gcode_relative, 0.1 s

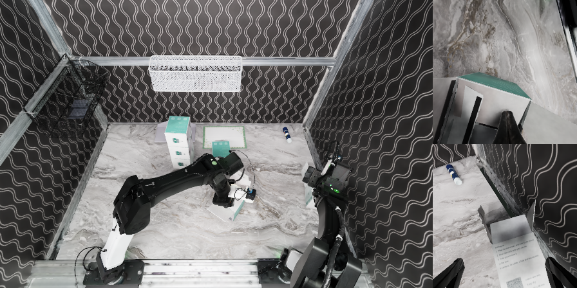R 301 -476 161, 65 -37 -66, -49 -87 0, 92. L 216 -113 112, -16 -36 -92, -96 27 6, 0. Camera -123 -47 895, 63 -1 -78, -1 -100 1

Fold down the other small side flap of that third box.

T2 G91 G1 X-0.6 Y0.7 Z-4.2 A0.4 B0.1 C0.1 S0.0
